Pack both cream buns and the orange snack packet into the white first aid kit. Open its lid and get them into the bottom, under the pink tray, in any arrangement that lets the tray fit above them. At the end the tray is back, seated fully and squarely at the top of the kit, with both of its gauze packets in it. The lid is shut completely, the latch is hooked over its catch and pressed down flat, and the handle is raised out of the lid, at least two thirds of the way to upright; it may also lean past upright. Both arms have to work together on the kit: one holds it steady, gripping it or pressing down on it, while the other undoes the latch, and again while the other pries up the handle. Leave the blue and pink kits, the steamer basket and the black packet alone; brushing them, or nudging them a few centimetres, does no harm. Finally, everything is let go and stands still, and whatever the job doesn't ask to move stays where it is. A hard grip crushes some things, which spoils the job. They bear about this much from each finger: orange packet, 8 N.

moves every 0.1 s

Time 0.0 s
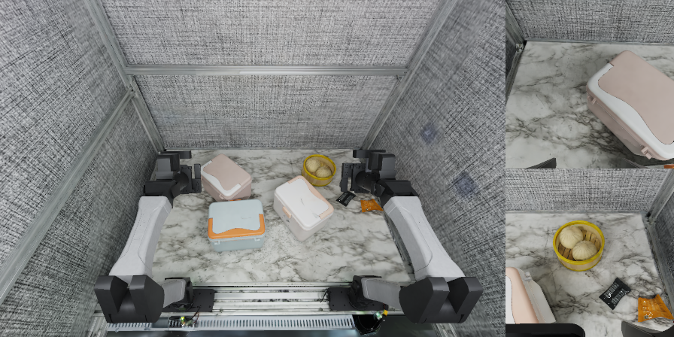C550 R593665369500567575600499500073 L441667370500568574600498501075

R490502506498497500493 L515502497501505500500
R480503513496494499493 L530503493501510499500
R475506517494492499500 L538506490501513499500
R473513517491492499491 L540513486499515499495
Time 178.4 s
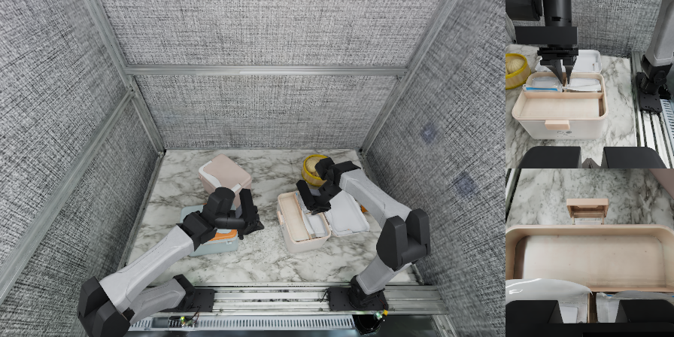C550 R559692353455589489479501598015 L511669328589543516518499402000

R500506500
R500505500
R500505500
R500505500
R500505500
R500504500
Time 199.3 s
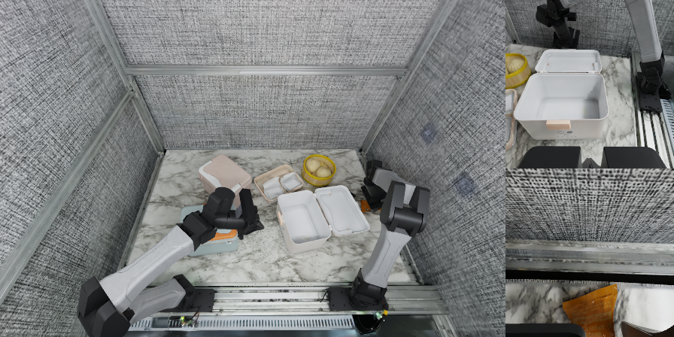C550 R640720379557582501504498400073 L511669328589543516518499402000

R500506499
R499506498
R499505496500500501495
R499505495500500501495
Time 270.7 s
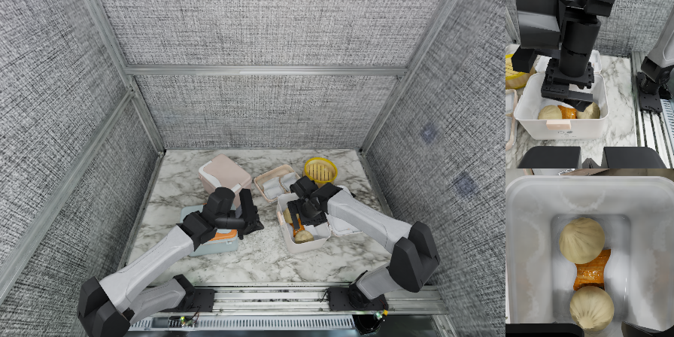C550 R552697340495597524598500522073 L511669328589543516518499402000

R501499499
hold
hold
R500478500
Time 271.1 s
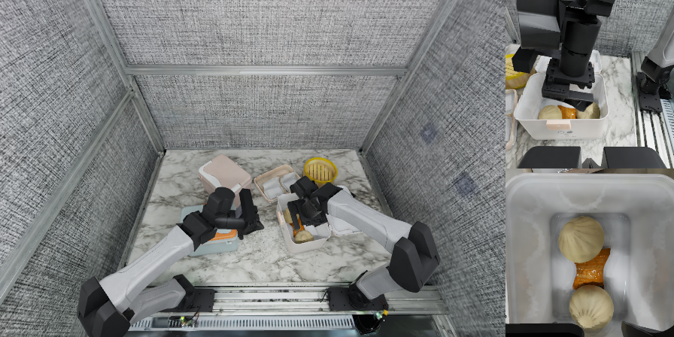C550 R553696339496597523598499522073 L511669328589543516518499402000

R500456500
R494445517504499503500
R490447530507497504500
R490467539506496503488
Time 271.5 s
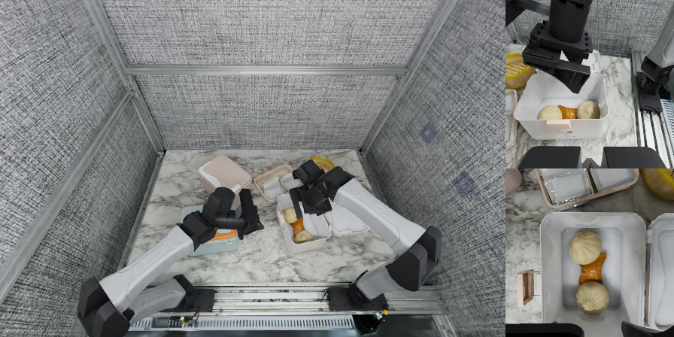C550 R551677345492595529597502522069 L511669328589543516518499402000

R491489542503494501488
R492502542501494499500
R494506529500494499500
R493507531501494500488
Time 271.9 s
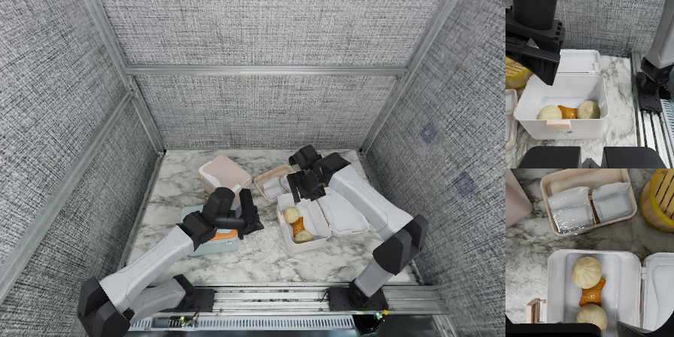C550 R548674356489594533597502526056 L511669328589543516518499402000

R492508537502494501488
R491511545503494501500
R494513533501495500500
R494517531501494499488
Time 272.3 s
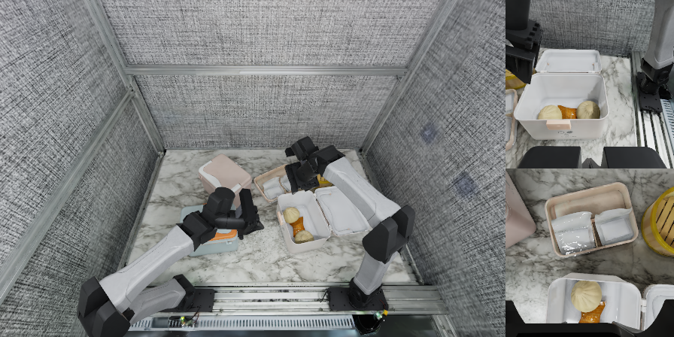C550 R545674368486592537596503529045 L511669328589543516518499402000

R493519535501494500488
R492523543502494500500
R495523532500495499500
R495527529499494499486
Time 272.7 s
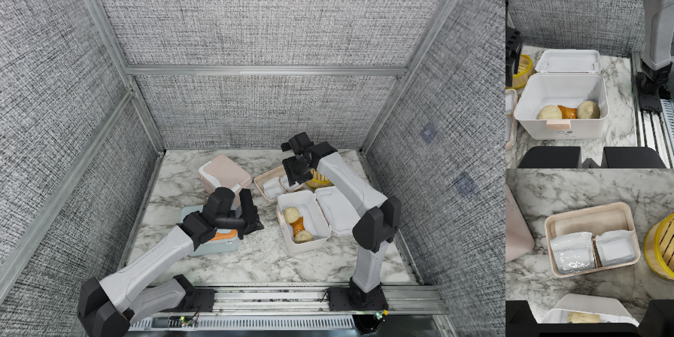C550 R543678379484591539594503533033 L511669328589543516518499402000

R493530530500493499486
R492534536501493500500
R496532526498494498500
R497536523497494498492
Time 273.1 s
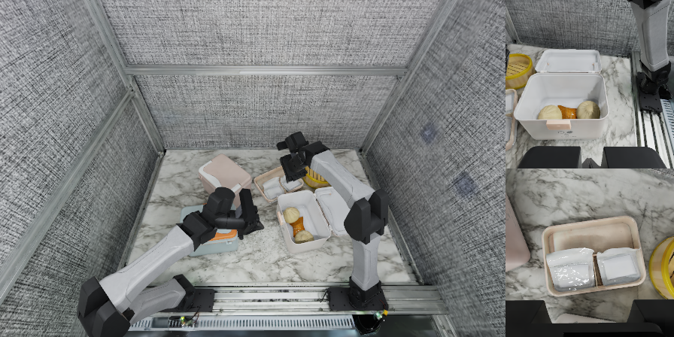C550 R541685388481590540593502538022 L511669328589543516518499402000

R495538524499493499492
R494542526499492499500
R497539519497493498500
R498538515497494498500
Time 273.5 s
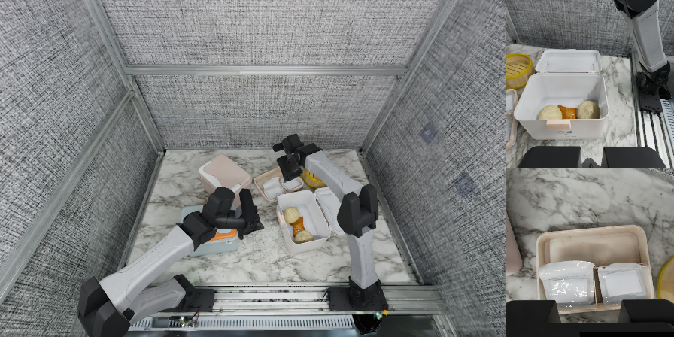C550 R538694395479589540590502543017 L511669328589543516518499402000

R498533514499495498500
R498530513499495499500
R500531510498496498500
R501531508497496498500
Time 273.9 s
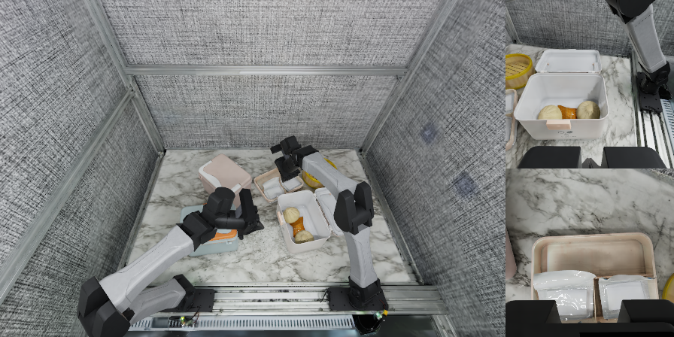C550 R537699398478589540589501546017 L511669328589543516518499402000

R501528507498497498500
R501526507498497499500
R502525506498497499500
R503528504496497498500
